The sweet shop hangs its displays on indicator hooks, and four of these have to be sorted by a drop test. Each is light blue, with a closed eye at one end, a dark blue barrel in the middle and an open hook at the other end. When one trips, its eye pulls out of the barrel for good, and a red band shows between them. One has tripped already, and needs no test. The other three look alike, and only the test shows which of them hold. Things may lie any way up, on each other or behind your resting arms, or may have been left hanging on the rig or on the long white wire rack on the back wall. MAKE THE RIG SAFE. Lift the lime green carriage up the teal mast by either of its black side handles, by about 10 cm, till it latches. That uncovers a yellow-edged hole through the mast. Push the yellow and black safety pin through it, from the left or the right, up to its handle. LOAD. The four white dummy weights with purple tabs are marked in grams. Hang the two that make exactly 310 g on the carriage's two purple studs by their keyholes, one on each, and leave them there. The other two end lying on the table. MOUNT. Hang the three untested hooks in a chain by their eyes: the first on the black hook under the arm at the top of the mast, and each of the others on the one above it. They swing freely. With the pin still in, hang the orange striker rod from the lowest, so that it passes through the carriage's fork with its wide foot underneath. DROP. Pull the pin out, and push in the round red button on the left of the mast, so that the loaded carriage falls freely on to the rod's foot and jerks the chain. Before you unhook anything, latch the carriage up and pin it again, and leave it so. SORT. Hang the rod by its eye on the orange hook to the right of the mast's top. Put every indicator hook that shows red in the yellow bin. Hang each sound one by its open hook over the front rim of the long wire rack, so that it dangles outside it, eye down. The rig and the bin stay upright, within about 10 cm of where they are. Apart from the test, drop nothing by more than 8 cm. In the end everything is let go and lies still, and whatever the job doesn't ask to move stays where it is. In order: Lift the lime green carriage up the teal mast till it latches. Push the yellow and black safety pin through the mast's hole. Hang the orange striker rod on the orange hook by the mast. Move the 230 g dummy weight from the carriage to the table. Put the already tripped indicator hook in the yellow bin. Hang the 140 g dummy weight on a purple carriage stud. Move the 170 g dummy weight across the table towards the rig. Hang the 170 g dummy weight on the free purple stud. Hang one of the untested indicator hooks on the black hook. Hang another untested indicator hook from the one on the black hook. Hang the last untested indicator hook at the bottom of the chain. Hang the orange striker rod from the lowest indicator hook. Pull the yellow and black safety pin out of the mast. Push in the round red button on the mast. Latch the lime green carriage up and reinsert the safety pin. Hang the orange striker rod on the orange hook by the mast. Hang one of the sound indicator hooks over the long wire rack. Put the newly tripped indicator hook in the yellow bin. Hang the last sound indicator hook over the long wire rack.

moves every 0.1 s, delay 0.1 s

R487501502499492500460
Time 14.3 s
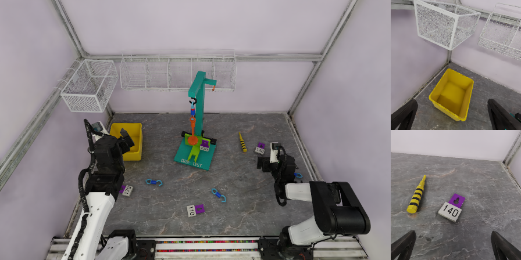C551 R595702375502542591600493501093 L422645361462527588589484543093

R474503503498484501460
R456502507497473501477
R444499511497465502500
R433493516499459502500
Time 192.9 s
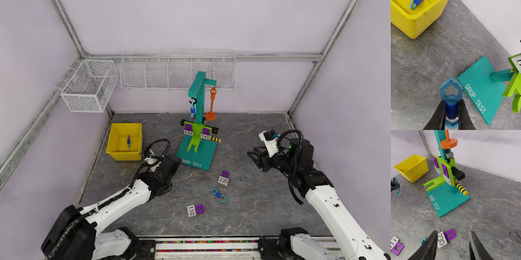C551 R565664353444550566580513558039 L471685356492557582580455539016

R556516469487512479500 L537423527544520516490
R545511474489509482500 L538422524543519515490
R537507479492508485500 L538423521543519514490
R525499485496505490500 L538426520542518515490
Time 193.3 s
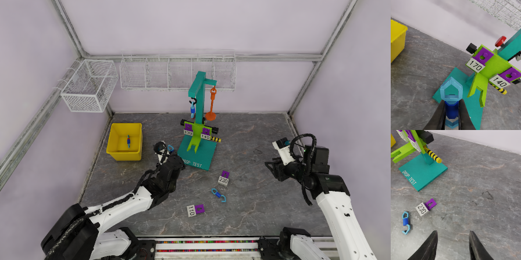C551 R580670346463567565589506545039 L480674363504531595592462509016

R518493491500503493500 L538428517543518515490
R509488496503501496500 L537432515542518515490
R503485498505499497500 L535435513541517515490
R499484499505498498500 L529443511536514512490
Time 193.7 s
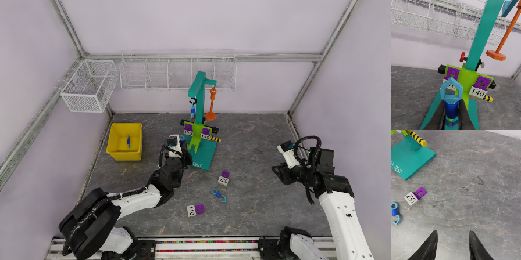C551 R586673343471573562592503539039 L491664369519504598597482482015

R499483500506498499500 L525447510531511509490
R499483501506498499500 L519452507525508504490
R498483501506498499500 L513458506520505501490
R497485501505498500500 L507465502515503498490
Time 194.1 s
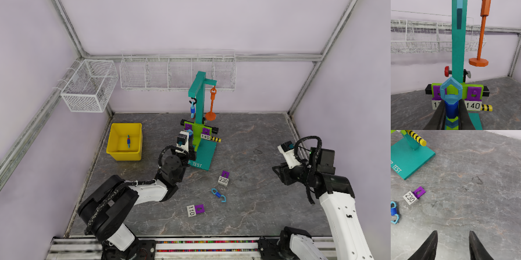C551 R587672343472573563592502540039 L498660374530489595595500470015

R497491500503498500500 L504469500512503496490
R497497500 L503471498510502495490
R497500499 L502471498509502494490
R497500500 L503473498509502494490
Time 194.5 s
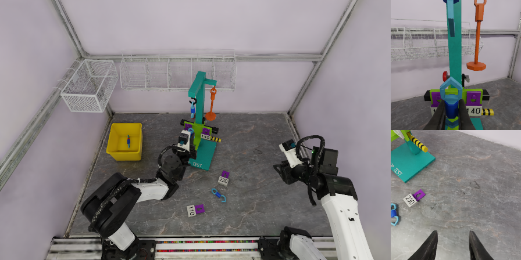C551 R587669343472571565591499540039 L499659375531486594595504469015

R498500500 L503473498509502494490
L502476498508501495490
L501484498505501496490
L500492498502501498490
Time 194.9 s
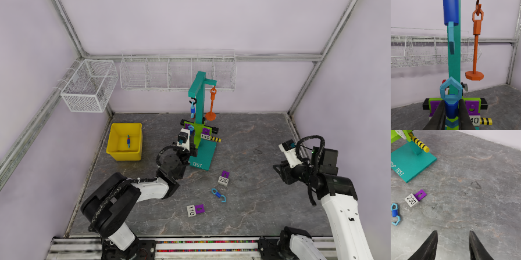C551 R586669343471570565591500541039 L499653375531479593595502468015

L501497499
L500499499
hold
hold
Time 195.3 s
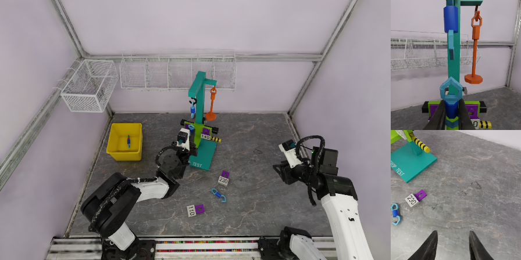C551 R586669343471570565591500541039 L499652375532478592595501468015

L505500512499501500490
L511501525498502501490
L513501535497501502490
L513509538495501503490
L509506526493501504490
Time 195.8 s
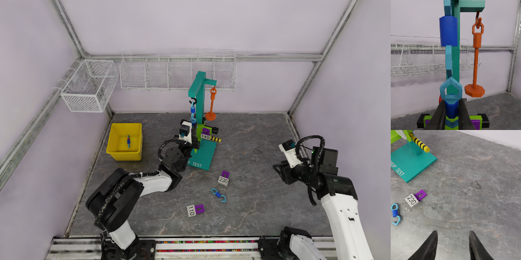C551 R586669343471570565591500541039 L502647383532475591595502467015

L505498516494500503490
L501485506496500501490
L499472501499500499490
L497474499
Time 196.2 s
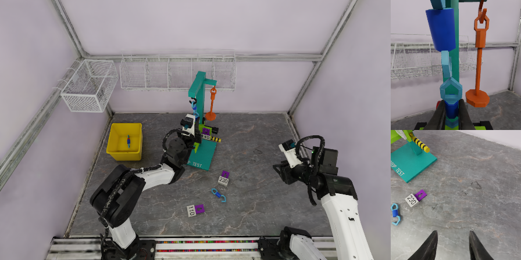C551 R586669343471570565591500541039 L504645387533479592594503467015

L497482499
L497496500
L498505501
L498504501
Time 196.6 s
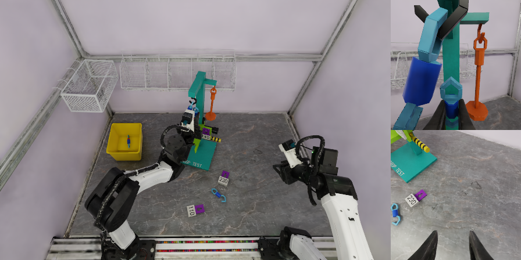C551 R586669343471570565591500541039 L504639386533476592594502467015

L498503501
L498502500
hold
hold
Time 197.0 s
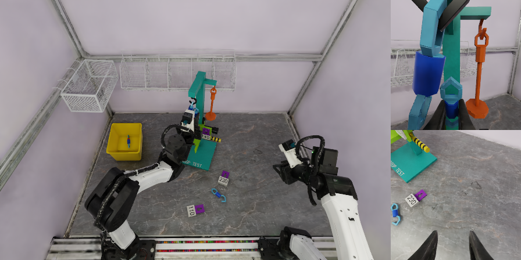C551 R586669343471570565591500541039 L504640387533478592594502467015

hold
hold
hold
hold
